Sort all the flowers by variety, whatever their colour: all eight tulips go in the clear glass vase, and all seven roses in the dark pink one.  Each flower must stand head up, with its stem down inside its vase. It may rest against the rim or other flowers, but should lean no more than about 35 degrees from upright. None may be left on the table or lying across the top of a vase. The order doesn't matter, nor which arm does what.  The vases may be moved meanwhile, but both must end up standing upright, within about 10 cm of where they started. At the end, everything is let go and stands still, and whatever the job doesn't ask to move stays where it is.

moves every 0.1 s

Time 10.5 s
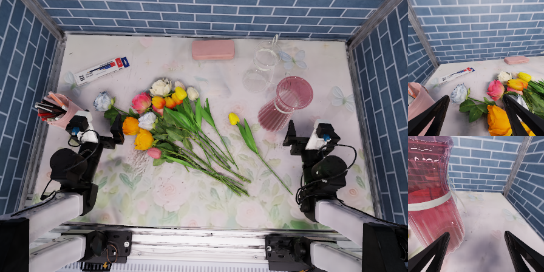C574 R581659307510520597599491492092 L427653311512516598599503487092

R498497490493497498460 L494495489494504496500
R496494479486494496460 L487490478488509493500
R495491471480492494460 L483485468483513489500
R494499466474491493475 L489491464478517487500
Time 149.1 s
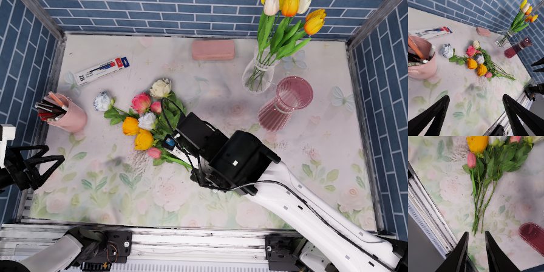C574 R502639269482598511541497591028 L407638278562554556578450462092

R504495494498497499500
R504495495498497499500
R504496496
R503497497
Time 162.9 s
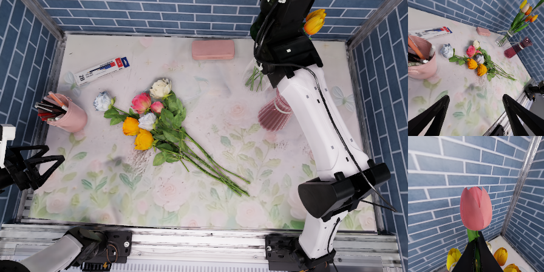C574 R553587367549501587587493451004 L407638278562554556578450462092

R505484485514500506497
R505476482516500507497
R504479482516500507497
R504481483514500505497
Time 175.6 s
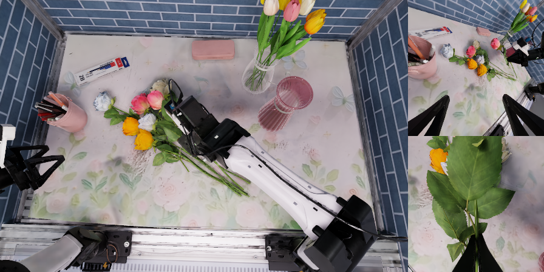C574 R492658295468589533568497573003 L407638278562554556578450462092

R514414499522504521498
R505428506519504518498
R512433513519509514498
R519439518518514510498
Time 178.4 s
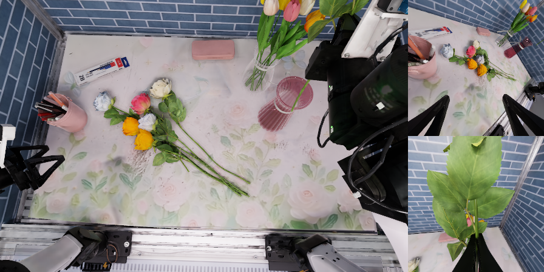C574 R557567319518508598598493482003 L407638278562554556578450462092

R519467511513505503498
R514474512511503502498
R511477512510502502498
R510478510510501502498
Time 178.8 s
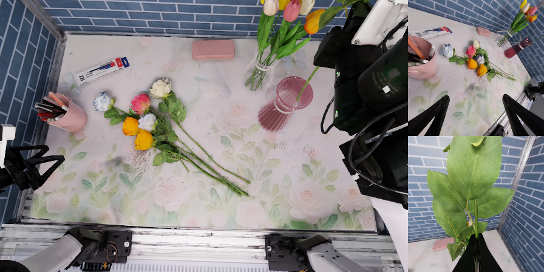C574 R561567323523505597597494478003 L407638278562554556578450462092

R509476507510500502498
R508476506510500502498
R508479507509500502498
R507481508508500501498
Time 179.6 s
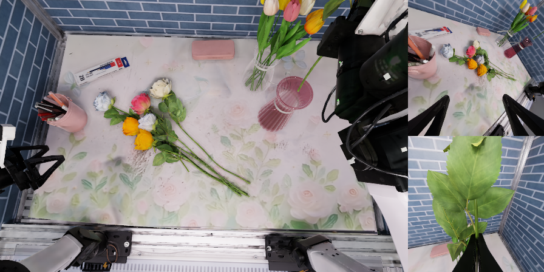C574 R563566327523502597597496477003 L407638278562554556578450462092

R505480499507500501498
R505480499506500501498
R504482498506500501498
R502485498505500501498
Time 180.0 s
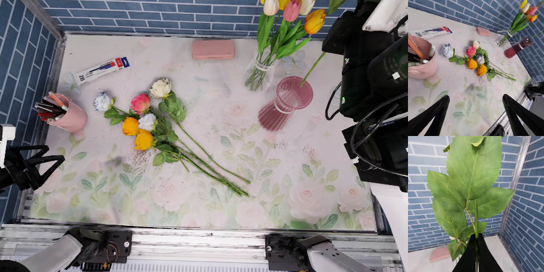C574 R564563327524498597597497476003 L407638278562554556578450462092

R500491499503500500498
R500495499
R501497499
hold
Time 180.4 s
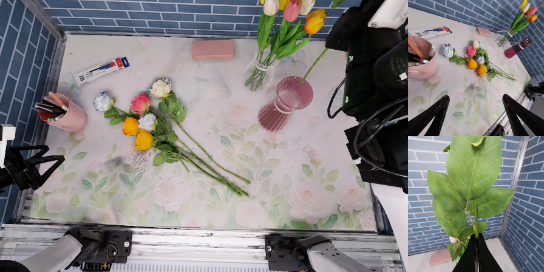C574 R564561327524496597597498476003 L407638278562554556578450462092

R500502500
R500503500
R500503500
R500503500
R500503500
R500503500
R500502500
R500502500
R500503500
R500502500
R500502500
R500502500
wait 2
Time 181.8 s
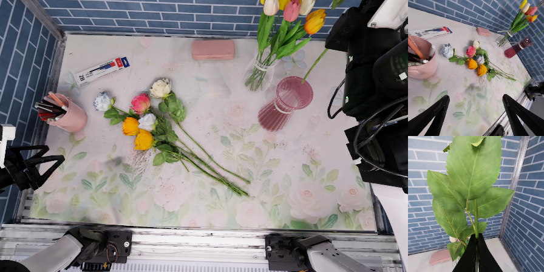C574 R564561327524496597597498476003 L407638278562554556578450462092

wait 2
R500510500
R500519501
R500531500
R501532498
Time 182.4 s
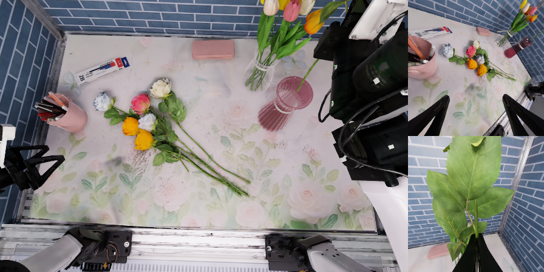C574 R563572329524502597597494477003 L407638278562554556578450462092

R502527494505500502498
R502520493508500503498
R502517493509500504498
R502517493509500504498
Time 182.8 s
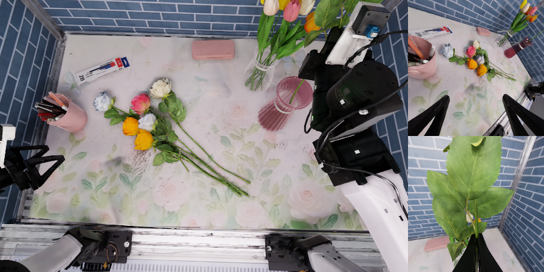C574 R563587328524503597597493477003 L407638278562554556578450462092

R502519494509500503498
R501520493509500503498
R501519493509500504498
R501519493509500504498
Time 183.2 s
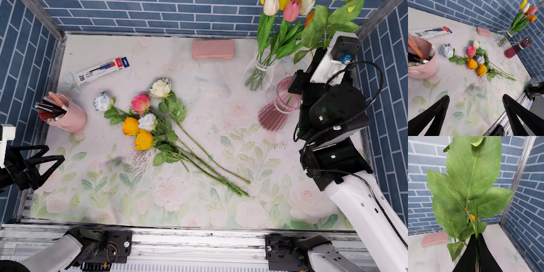C574 R564601327523503597597493477003 L407638278562554556578450462092

R500518493509499504498
R499519494509499504498
R499521494508500504499
R498524496507500503499
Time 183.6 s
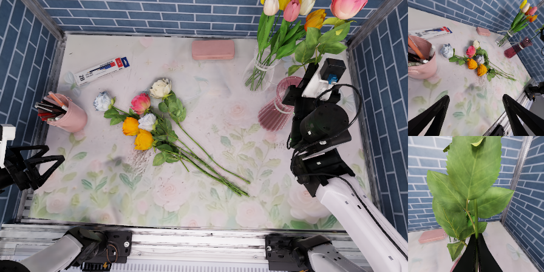C574 R564611325523501597597494477003 L407638278562554556578450462092

R498524498506500503499
R499523498505500503498
R499513498506500503498
R499505498506500503498
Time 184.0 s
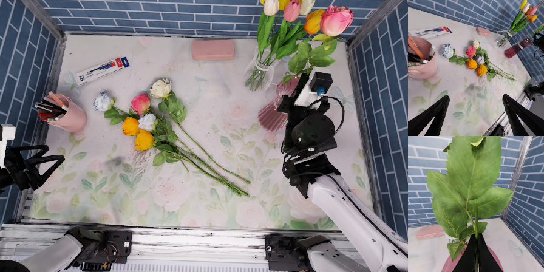C574 R564620325523501597597495477003 L407638278562554556578450462092

R499498499506500503526
R499497499505500503526
R499498499503500502519
R499501499
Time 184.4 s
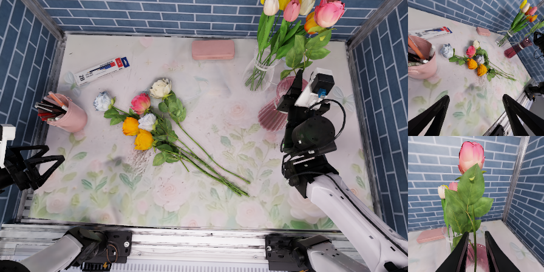C574 R564618325523497597597497476028 L407638278562554556578450462092

R499503499
R499504499
R496502484
R493500470
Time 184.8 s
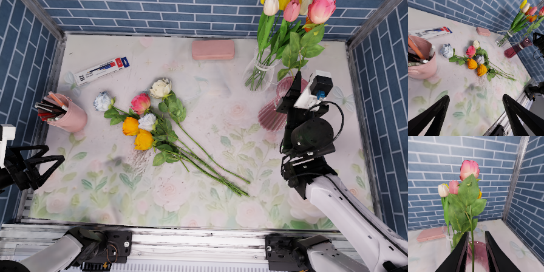C574 R563620323523498597597496477028 L407638278562554556578450462092

R491495458
R496486464502501502500
R493489467498500500500
R487498467492497497500
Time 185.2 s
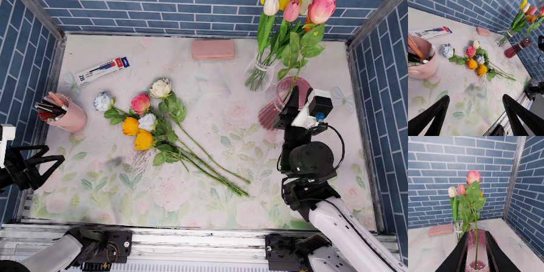C574 R559616312520496598598498480028 L407638278562554556578450462092

R482505465487495495500
R478509468483492493500
R476514473479491491500
R472515478476489489500
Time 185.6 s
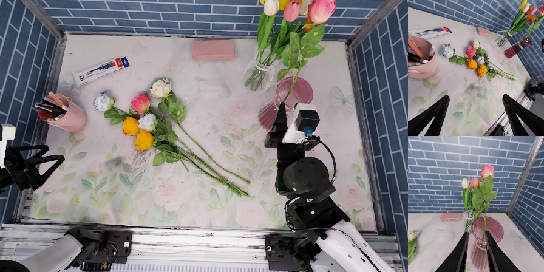C574 R549618303509509599599491491028 L407638278562554556578450462092

R471511481475488489500
R472509480475487489500
R472511479475486489500
R470515479474484488500
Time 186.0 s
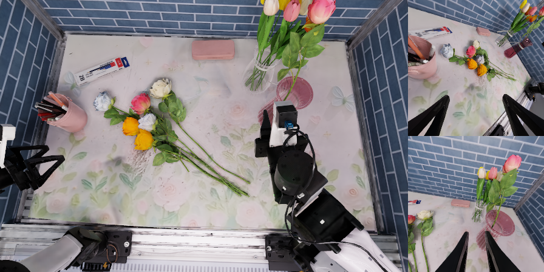C574 R539618298498529596598482507028 L407638278562554556578450462092

R470519479474484488500
R471519478474484488500
R471517476474483489500
R472515476474483490500
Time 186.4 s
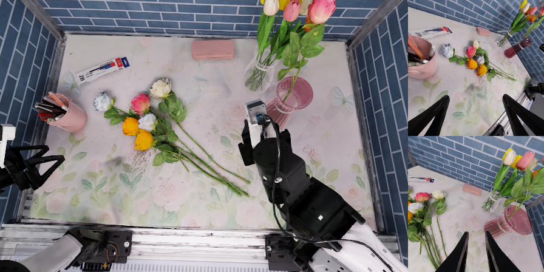C574 R529622294488551585593477528028 L407638278562554556578450462092

R473514476475483490500
R474514475475483490500
R474514474475483489500
R475513473475482489500
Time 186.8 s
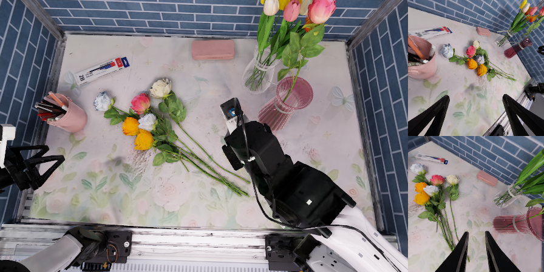C574 R519626290480570569586478546028 L407638278562554556578450462092

R476513473475482489500
R478513472475482489500
R479513471475481488500
R481512471476482489500
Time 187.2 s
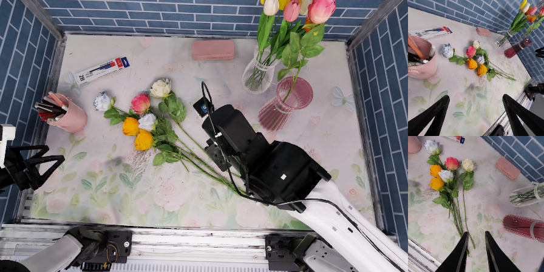C574 R510629287478585548576484563028 L407638278562554556578450462092

R485510472478483490500
R489508473481485491500
R496505477486489493500
R498503479488491494500
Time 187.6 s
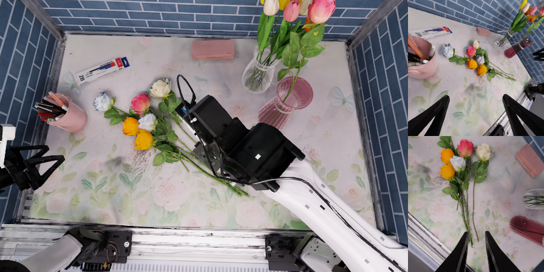C574 R505632283479592533567490573028 L407638278562554556578450462092

R498501482489492495500
R496500484489492495500
R495501484489492495500
R496502483489491495500
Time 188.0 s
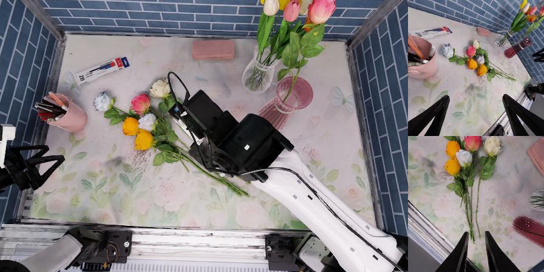C574 R502632281480595525564494577028 L407638278562554556578450462092

R497502483490491495500
R499501484491493496500
R502500486493494496500
R503499487495496497500
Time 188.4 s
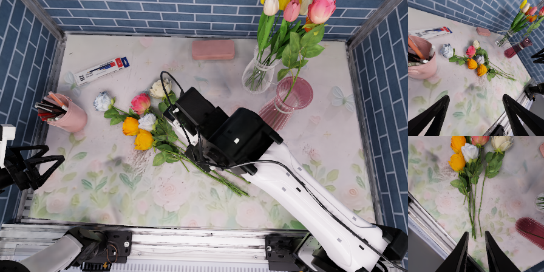C574 R501633280481596519560496580028 L407638278562554556578450462092

R504498489496496498500
R503498490496497498500
R503498490496497498500
R503498492497498498500
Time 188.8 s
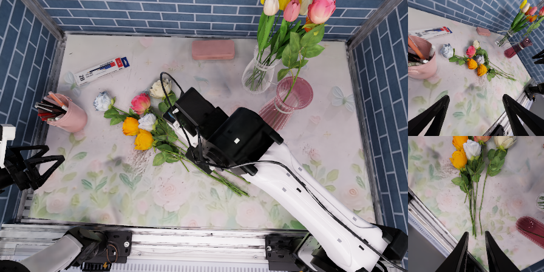C574 R501633278481597517559497581028 L407638278562554556578450462092

R502499494498498499500
R501501497
hold
hold
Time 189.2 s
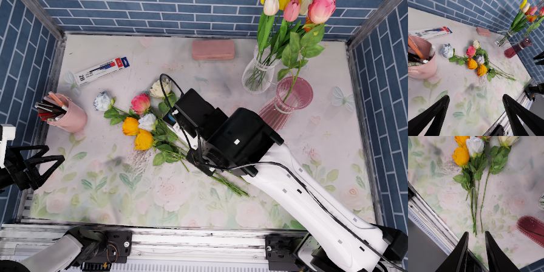C574 R501633277482597515558498582028 L407638278562554556578450462092

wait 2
R490511503500498500491
R480523505500495499491
R472531507500493499495
R468536508500492500500
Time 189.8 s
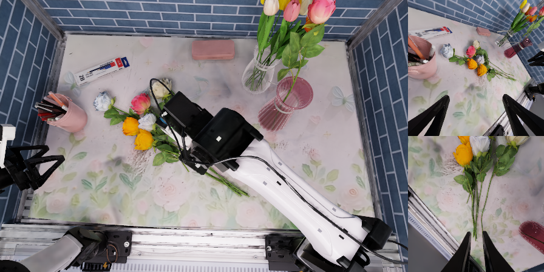C574 R496640278484598512554498584020 L407638278562554556578450462092

R468535509501492501500
R469533509501492501500
R469534508501491501500
R468534509501491501500
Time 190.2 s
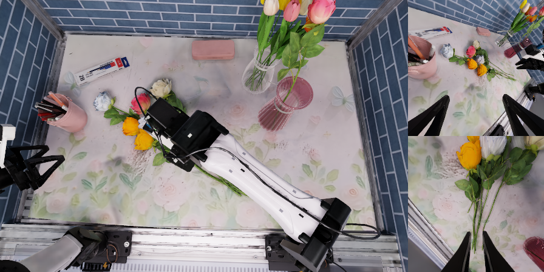C574 R488652280485598509546499589020 L407638278562554556578450462092

R467531510501491502500
R466529511502492503500
R467529510502492503500
R469530508502492502500
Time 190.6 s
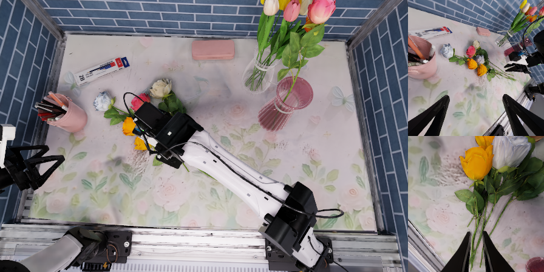C574 R479663283484598508538499592020 L407638278562554556578450462092

R476532507501494502500
R482531506501497502500
R488527505501498502500
R493519504
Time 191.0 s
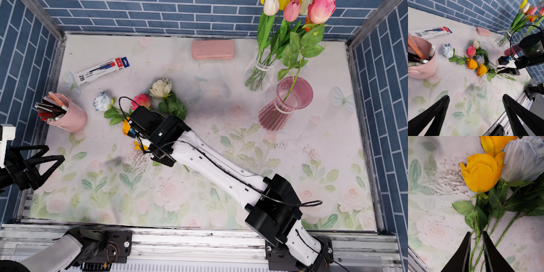C574 R473671285483598508535499594020 L407638278562554556578450462092

R496520501
R497521500
R497521500
R498521499
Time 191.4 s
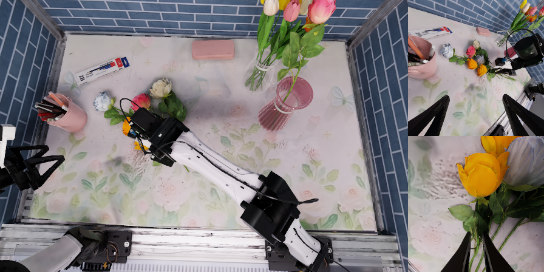C574 R472675285482598509535498594020 L407638278562554556578450462092

R499519499
R499516498
R499515498
R500516498
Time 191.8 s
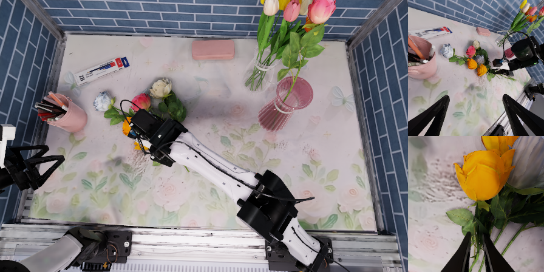C574 R471678286481598509534498594020 L407638278562554556578450462092

R499515498
R499515499
R499513499
R499509499
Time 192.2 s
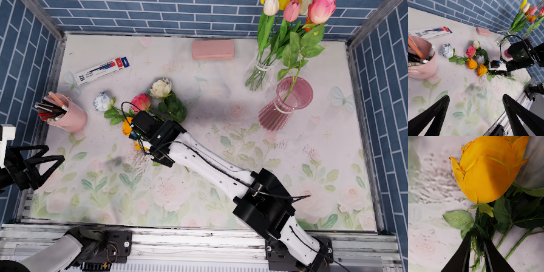C574 R471681286483598508534498594020 L407638278562554556578450462092

R499504500
R498503500
R498503500
R499503500
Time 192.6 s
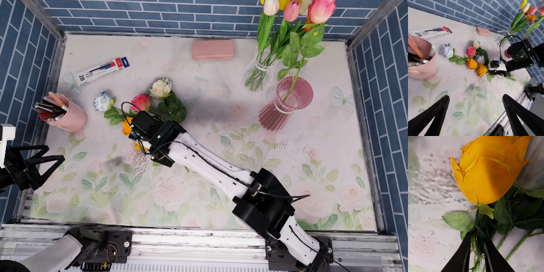C574 R471681286482598508534498594020 L407638278562554556578450462092

R499503499
R500502499
R501502499
R501502499
R501502500
R502502499
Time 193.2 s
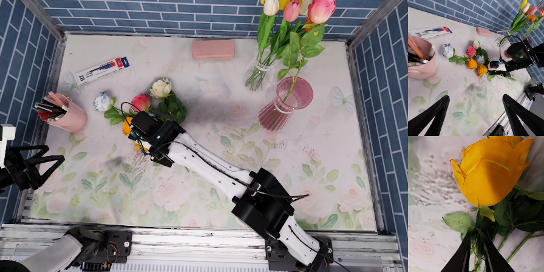C574 R471681286482598508534498594020 L407638278562554556578450462092

R502501499
hold
hold
hold
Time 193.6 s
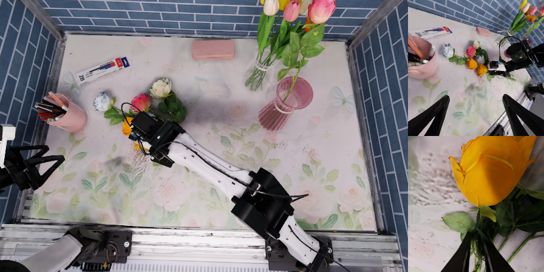C574 R471682285482598508534499594020 L407638278562554556578450462092

hold
hold
hold
hold
R499498501500500501481
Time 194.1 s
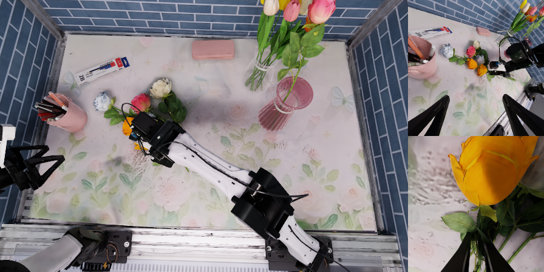C574 R471682285483598508534499594013 L407638278562554556578450462092

R498498502500500501481
R498482501503500505494
R498465501505500510500
R491442502509500517500
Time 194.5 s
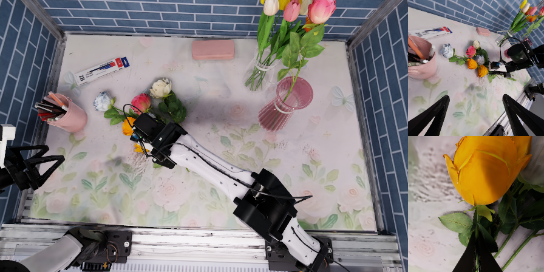C574 R472681284481598508534499594003 L407638278562554556578450462092

R480420506512500524500
R477427510512501522499
R472424509512501524499
R472428506512500524499
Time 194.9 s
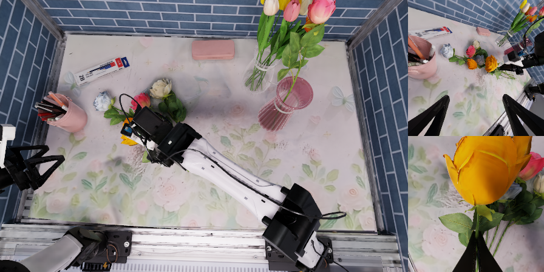C574 R467662286463591518535495594003 L407638278562554556578450462092

R477422506513503525499
R483411507516505526499
R488426507513505521499
R505427512515511518499
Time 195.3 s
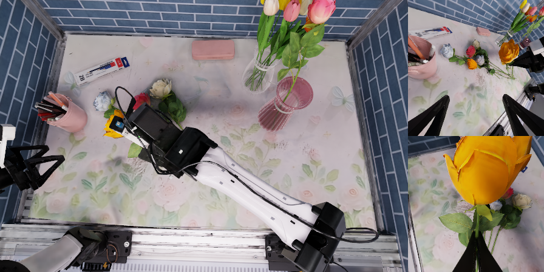C574 R463644287447580529538492592003 L407638278562554556578450462092

R521431515515516515499
R536428517517521513499
R527436517515518512499
R528430521517519513499
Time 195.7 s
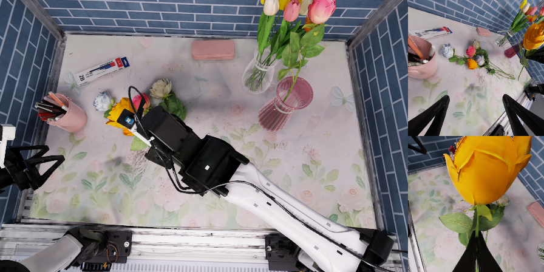C574 R471629288446572544550485585003 L407638278562554556578450462092

R533431522517521513499
R542429523517525513499
R534439519515520511499
R538434521516521512499
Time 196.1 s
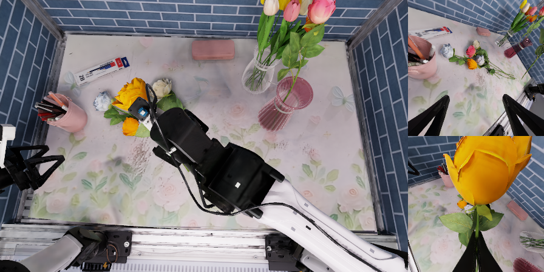C574 R479614290449562560564480574003 L407638278562554556578450462092

R544433523516523512499
R553428525518525513499
R544439520515521512499
R547435519516521512499
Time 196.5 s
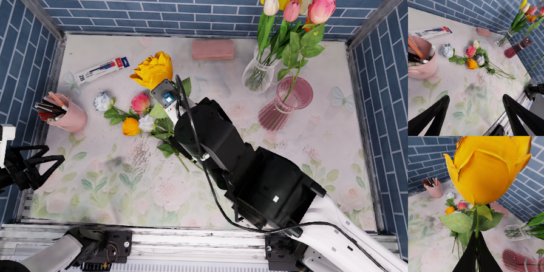C574 R491601295457551575577476560003 L407638278562554556578450462092

R551435519517522513499
R559429522518524513499
R549437517516520513499
R552434516517519513499
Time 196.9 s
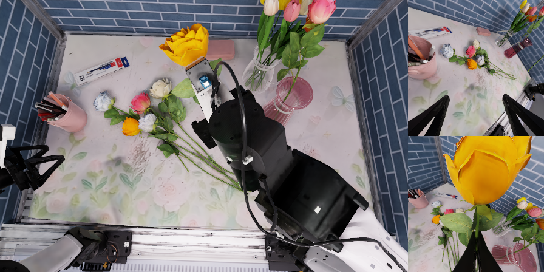C574 R504590299469541586586475544003 L407638278562554556578450462092

R556431516518520514499
R547440514515517512499
R554434513517518513499
R558430512519518514499
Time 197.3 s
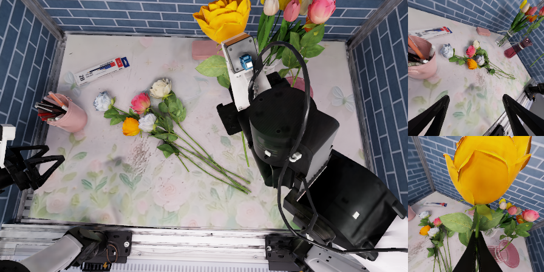C574 R516581304479532592593476529003 L407638278562554556578450462092

R549440509516515512499
R557437509517516512499
R560435509518516512499
R549444506516513510499
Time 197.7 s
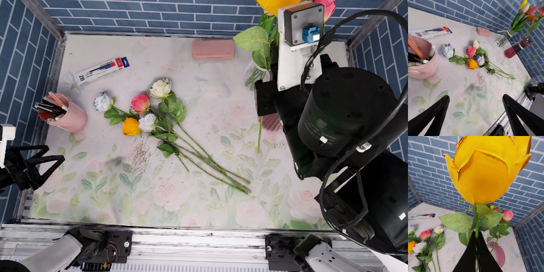C574 R531571309492523597597480513003 L407638278562554556578450462092

R547445504516512509499
R542447501516511509499
R546446502516511509499
R541449500515510508499
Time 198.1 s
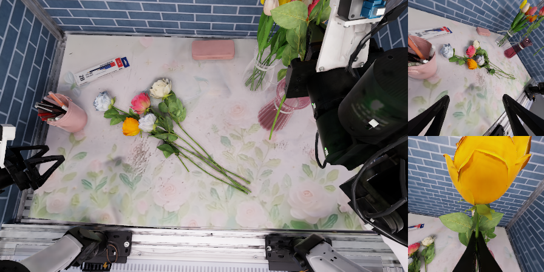C574 R543565312501517599599483502003 L407638278562554556578450462092

R540447499516509508499
R540447499516509508499
R547447501517511508499
R539452499515509507499
